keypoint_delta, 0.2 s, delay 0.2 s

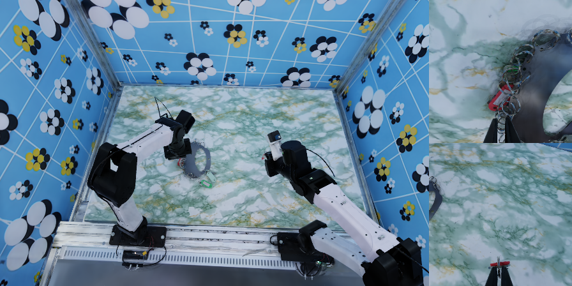R 193 767 387, -29 66 70, 92 -1 38, 3. L -152 860 433, -4 99 11, 98 2 21, 8. Camera 918, -1 87 50, 100 1 0

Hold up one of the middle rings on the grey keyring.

R500500500504500502496500498 L516496505467496521483495507
